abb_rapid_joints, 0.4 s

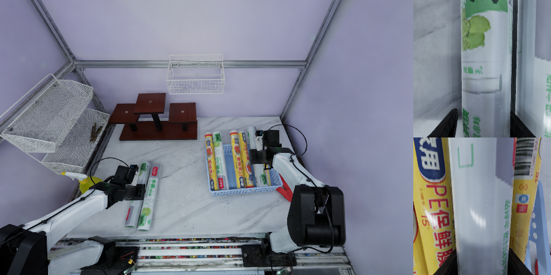R joints -4 89 59 -27 -2 -6, 390 -315 102, 54 1 -84, 5 -100 2, 47. L joints -14 72 32 -28 -5 -13, 250 254 28, 36 0 -93, -1 -100 0, 57. Camera -50 -61 793, 63 -1 -78, -2 -100 0
T_ROB_R: MoveAbsJ [-3.5,89.2,59.1,-26.6,-2.2,-6.3], vmax, fine, tool0;
T_ROB_R: g_MoveTo 47.3;
T_ROB_L: MoveAbsJ [-14.4,72.4,32.1,-28.5,-5.5,-13.3], vmax, fine, tool0;
T_ROB_L: g_MoveTo 56.8;

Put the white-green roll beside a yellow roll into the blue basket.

T_ROB_R: MoveAbsJ [-3.4,91.1,58.6,-22.4,-4.6,-6.5], vmax, fine, tool0;
T_ROB_R: g_MoveTo 3.8;
T_ROB_L: MoveAbsJ [-14.7,72.5,32.2,-29.0,-5.6,-13.5], vmax, fine, tool0;
T_ROB_L: g_MoveTo 57.1;
